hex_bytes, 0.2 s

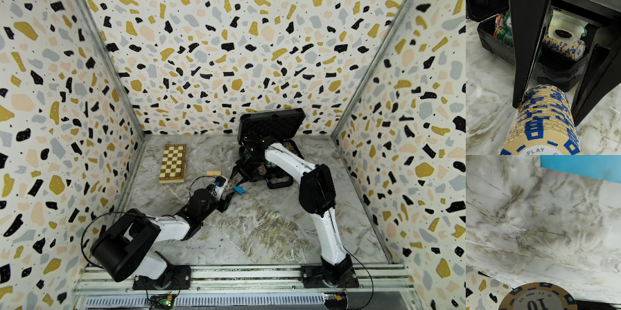R 25 754 494, -58 79 -19, 64 30 -70, 38. L -15 750 444, 56 31 77, 81 0 -58, 63. Camera 877, 1 76 65, 100 -2 0

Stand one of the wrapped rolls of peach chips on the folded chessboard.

7FD7FD80D8017EF80BB678057F988B8037F77FE5EB
